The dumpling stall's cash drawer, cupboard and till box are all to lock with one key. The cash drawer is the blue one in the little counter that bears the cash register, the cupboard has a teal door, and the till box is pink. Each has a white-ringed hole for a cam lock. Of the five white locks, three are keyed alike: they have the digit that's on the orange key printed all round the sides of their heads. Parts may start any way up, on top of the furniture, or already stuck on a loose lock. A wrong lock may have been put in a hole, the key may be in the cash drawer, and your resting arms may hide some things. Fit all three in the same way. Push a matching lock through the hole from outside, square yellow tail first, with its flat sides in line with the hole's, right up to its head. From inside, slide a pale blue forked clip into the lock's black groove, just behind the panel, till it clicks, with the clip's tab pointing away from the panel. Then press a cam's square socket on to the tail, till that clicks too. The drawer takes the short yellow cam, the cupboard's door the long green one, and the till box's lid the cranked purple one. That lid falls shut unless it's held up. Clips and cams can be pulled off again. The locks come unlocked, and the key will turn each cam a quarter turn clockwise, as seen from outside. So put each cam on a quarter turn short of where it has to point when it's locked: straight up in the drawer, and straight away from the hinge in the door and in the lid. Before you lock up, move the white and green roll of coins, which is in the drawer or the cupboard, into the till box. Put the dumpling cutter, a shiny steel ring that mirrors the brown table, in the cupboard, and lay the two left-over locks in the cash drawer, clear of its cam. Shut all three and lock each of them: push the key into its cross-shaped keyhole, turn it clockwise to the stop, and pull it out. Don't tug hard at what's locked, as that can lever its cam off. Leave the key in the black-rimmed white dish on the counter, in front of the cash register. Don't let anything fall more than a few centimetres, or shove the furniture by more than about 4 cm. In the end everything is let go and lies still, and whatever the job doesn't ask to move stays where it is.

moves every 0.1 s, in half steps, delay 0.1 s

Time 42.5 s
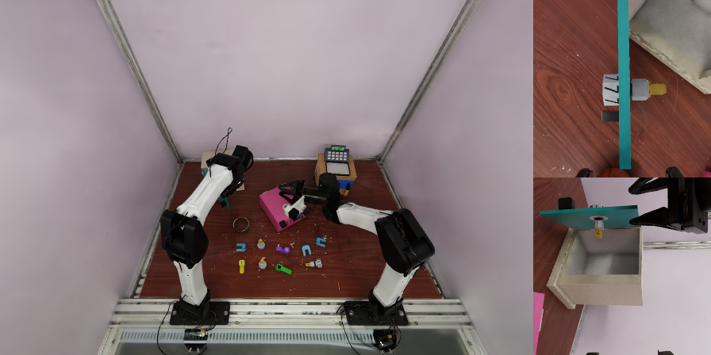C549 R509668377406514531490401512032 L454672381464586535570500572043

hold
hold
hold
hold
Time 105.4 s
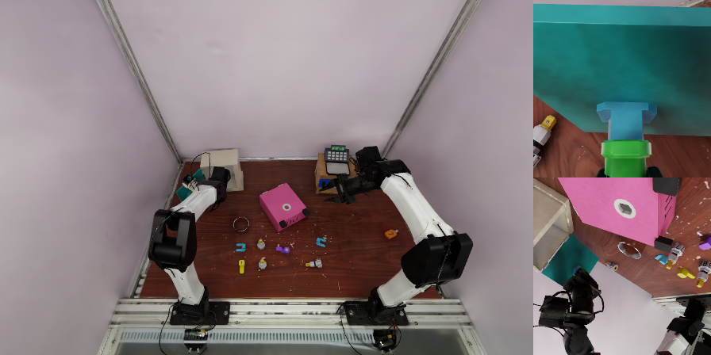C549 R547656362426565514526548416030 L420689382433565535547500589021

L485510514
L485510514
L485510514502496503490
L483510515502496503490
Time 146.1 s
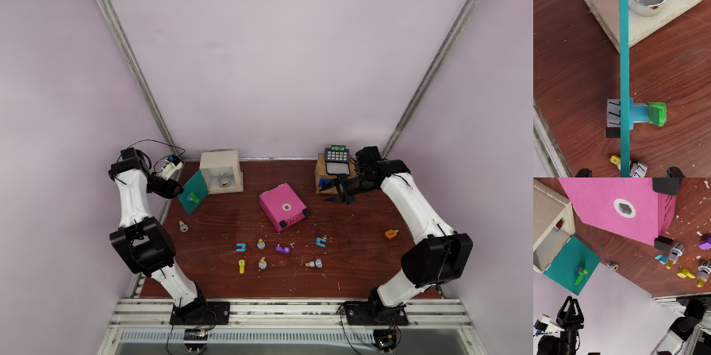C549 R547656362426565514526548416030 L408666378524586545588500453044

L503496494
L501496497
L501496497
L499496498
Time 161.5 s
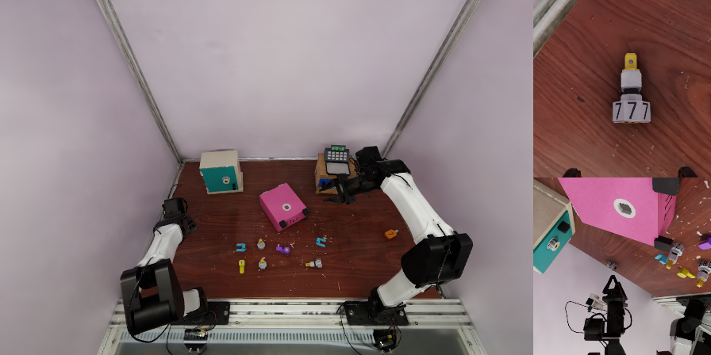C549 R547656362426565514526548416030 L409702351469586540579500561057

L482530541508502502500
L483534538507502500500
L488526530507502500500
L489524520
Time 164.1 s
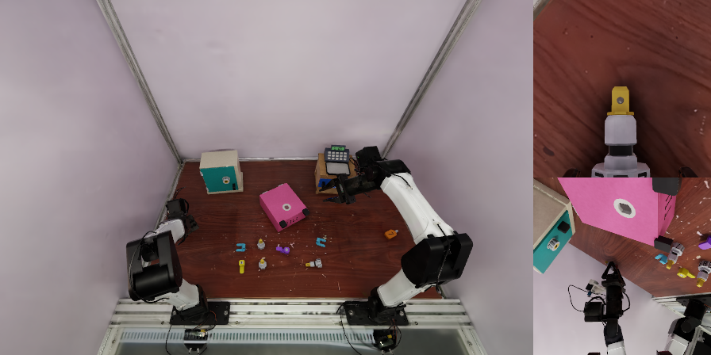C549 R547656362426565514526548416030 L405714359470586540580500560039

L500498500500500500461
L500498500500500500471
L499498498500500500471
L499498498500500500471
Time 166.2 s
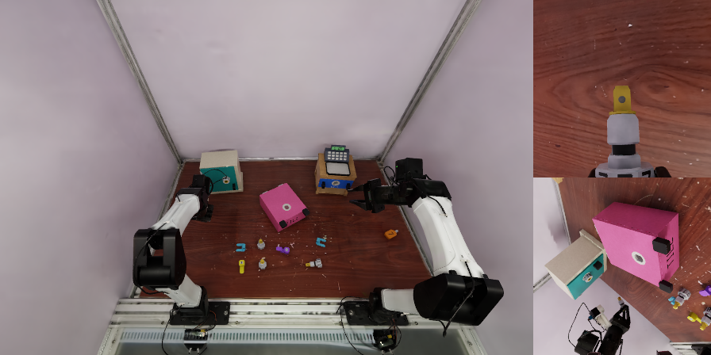C549 R571653360438565544514565425030 L427696366469592525592536484029

R505492516510498494500 L592466511455588533490
R504492514510498494500 L594464510457588534490
R504492514510498494500 L596464509458588536490
R504492514509498495500 L597462508461588537490
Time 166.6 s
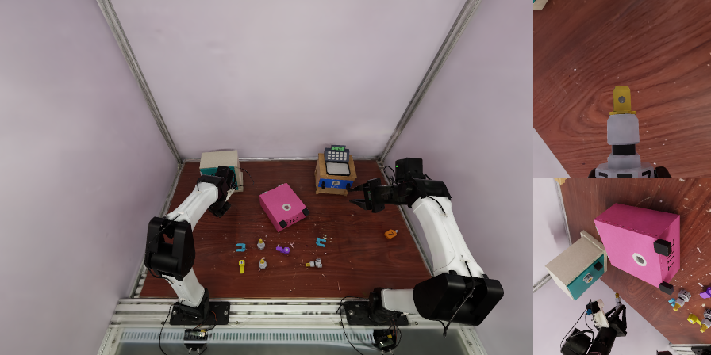C549 R571653360439565545515566426030 L444689370467591524568540439029

R502494511507498496500 L600462509463588540490
R501498506 L604462507467590542490
L605462506468590544490
L604462504472590547490
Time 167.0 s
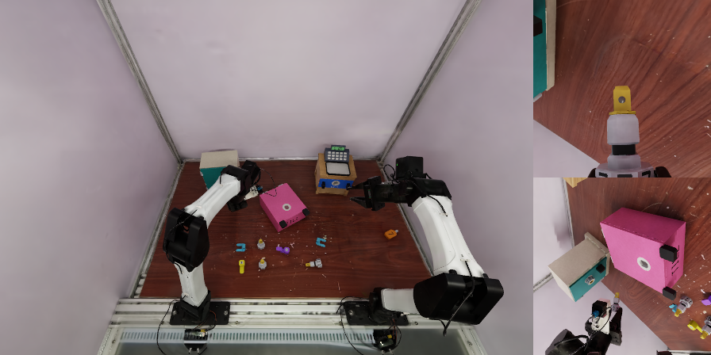C549 R571652362440564547517568429030 L464683374465589529526539411029

L607464505475588549490
L608466502478588554490
L610468503482588557490
L611474500484586560490
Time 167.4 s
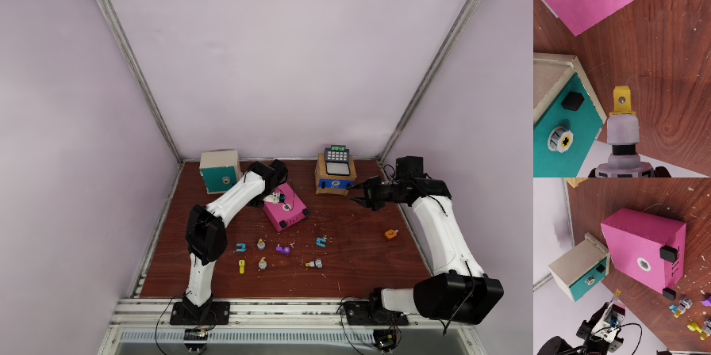C549 R571652362440564547517568429030 L484677377463584540476533409029

L611476500488586563490
L607482498491582568490
L603486498493578571490
L588492495496568569490
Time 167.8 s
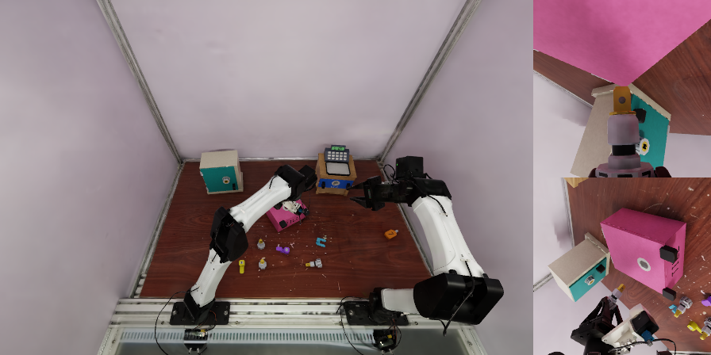C549 R571652362440564547517568429030 L505673377463575554433519428029

L576496495499560566490
L554502494500544556490
L545506497504532542490
L519534501499516526490
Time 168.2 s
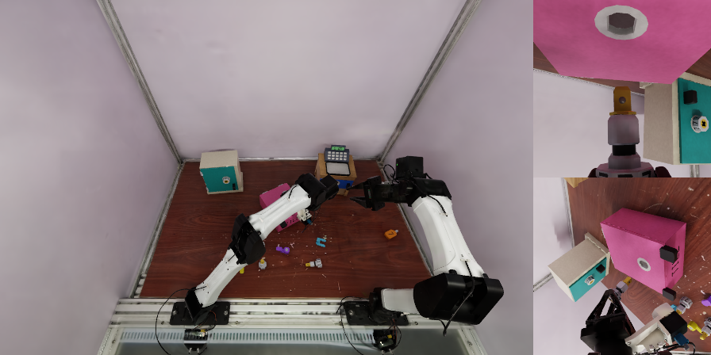C549 R571652362440564547517568429030 L518673377463566565415504448029

L501560502493506516490
L498552504496502509490
L504516502
L506486503506500494490
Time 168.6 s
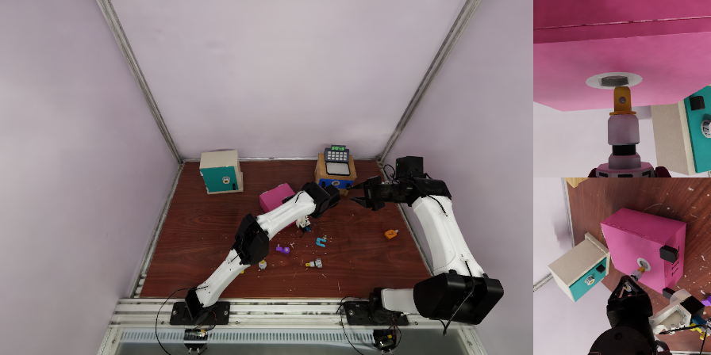C549 R571652362440564547517568429030 L519684377459566563413493451029

L504476502506500494490
L499476498
L499476498
L499476498
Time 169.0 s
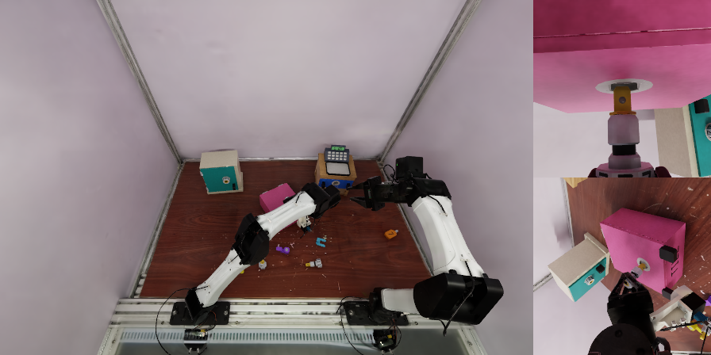C549 R571652362440564547517568429030 L519683377460566564413495451029

L499482498
L499490498
L497494499
L497496499
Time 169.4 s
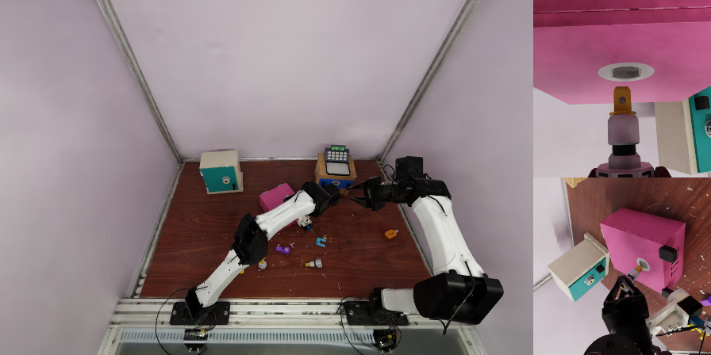C549 R571652362440564547517568429030 L519682377461566564413497451029

L499496498
L499496498
L500496500
hold
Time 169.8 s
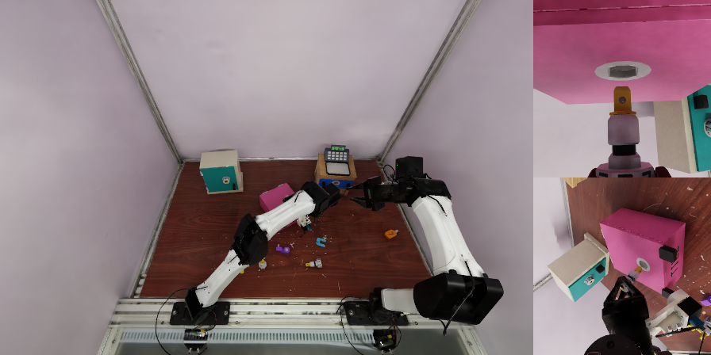C549 R571652362440564547517568429030 L519681377461566564413496451029

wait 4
L501506502
L500510504499498498490
L498516504
L495520503
L495520503
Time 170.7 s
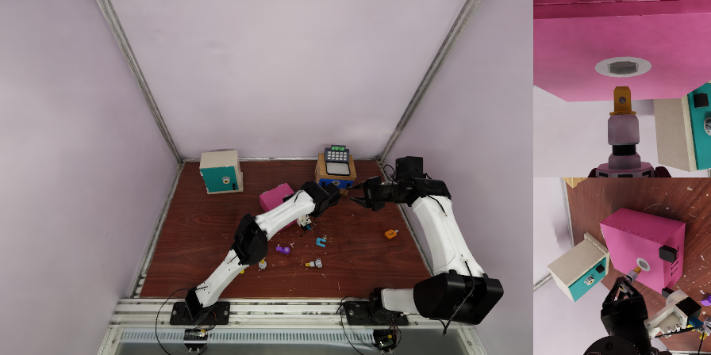C549 R571652362440565547517568429030 L519681377461565565413496451030

L496516505
L499512505
L499512505
L496512505
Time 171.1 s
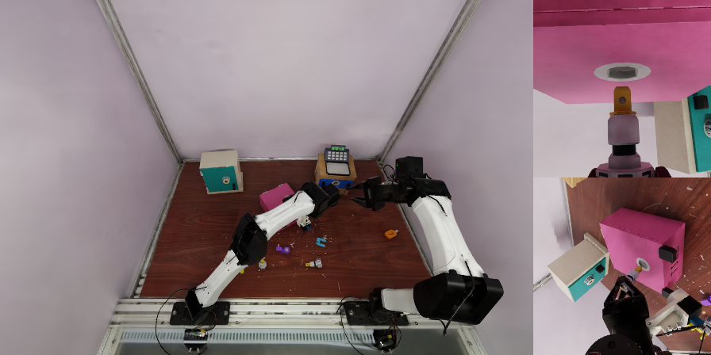C549 R571652362440565547517568428030 L519682377461565565413497451030

L496512505
L497512502
L498510501
L500506500
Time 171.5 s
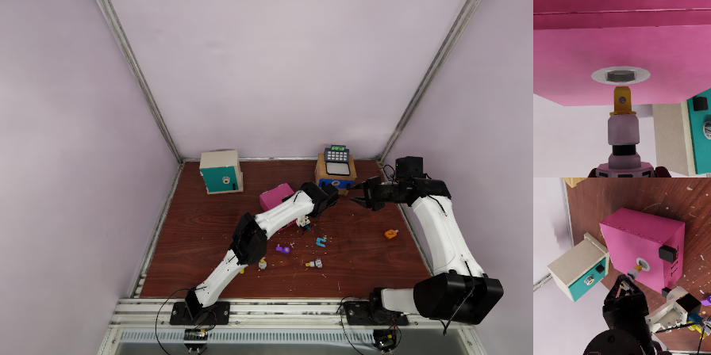C549 R571652362440565547517568428030 L518683378460565564413496450030

hold
hold
hold
hold
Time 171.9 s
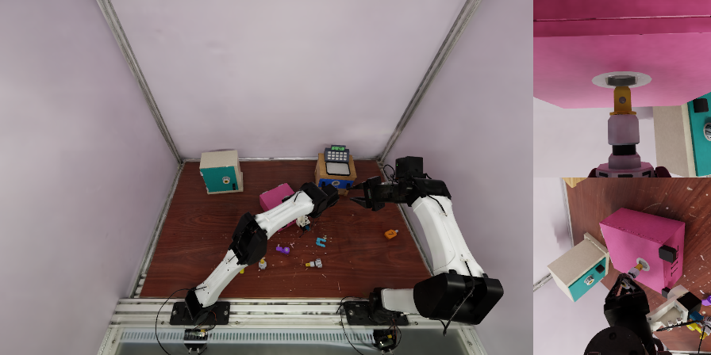C549 R571652362440565547517568428030 L518683378461565565413497450030

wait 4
L502500499
hold
L502500499498500501490
L502500496
L503500498
L503502498
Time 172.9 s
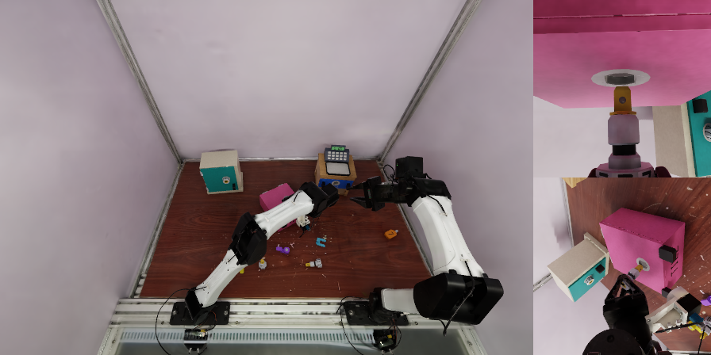C549 R571652362440565547517568428030 L518683378461566564413497450030

L503506498
L503512498
L503512498
L503512498
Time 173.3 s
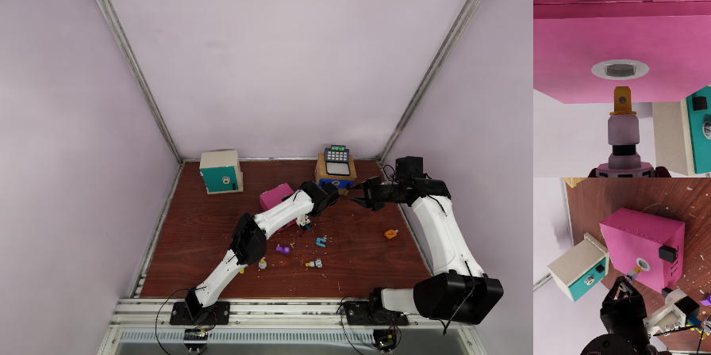C549 R571652362440565547517568428030 L518681378461566564413497450030

L504514500
L502514499
L502512499
L500506500
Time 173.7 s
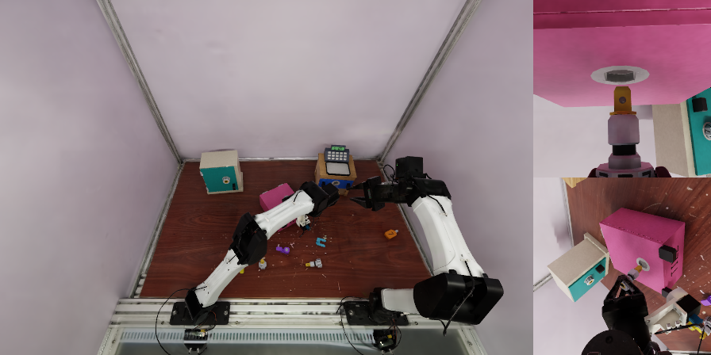C549 R571652362440565547517568428030 L518683378460566564413496450030

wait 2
L502504499499500498490
L504508500
L504510500498502497490
L504512500
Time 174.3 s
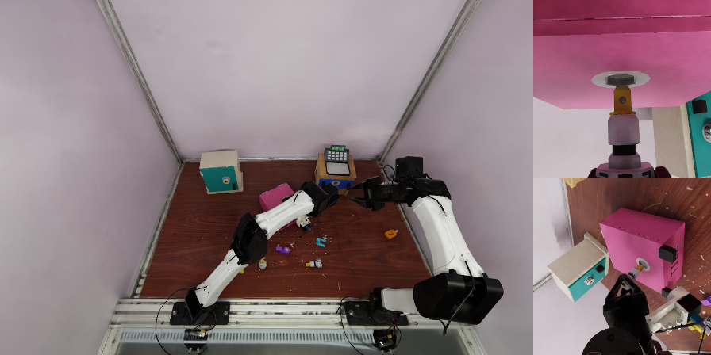C549 R571652362440565547517568428030 L519684378461567563413497450030

L503514501
L505504501
L503500501
L503500501
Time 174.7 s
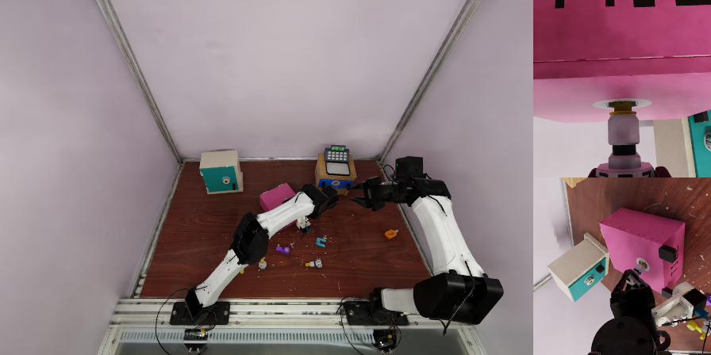C549 R571652362440565547517568428030 L519687377461567563413496450030

L500498500500500500490
L500490500
L500488500
L500490500
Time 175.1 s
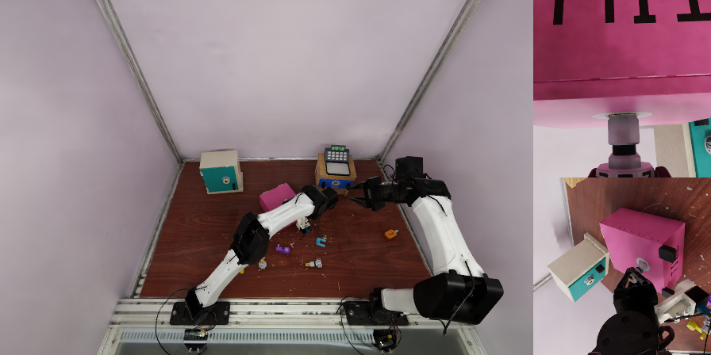C549 R571652362440565547517568428030 L519689377460567562413495450030

L500490500
L500490500
L500490500
L498490501
L500490500
L500492500
L500492500
L500494500
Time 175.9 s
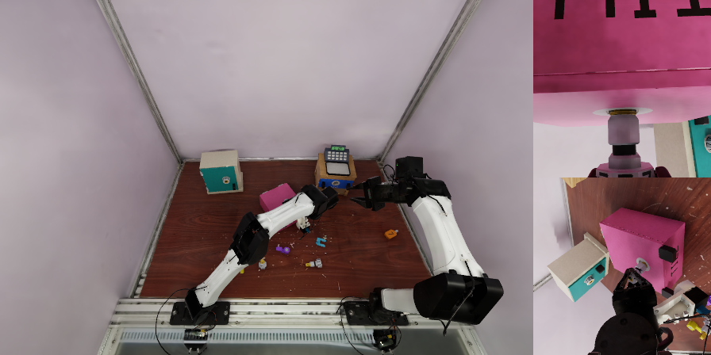C549 R571652362440565547517568428030 L519688377461567562413495450030

L500496500
L500496500
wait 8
L500496500
L502500499
hold
L500504500
L501506502
L501508502
L501510502
L500512500
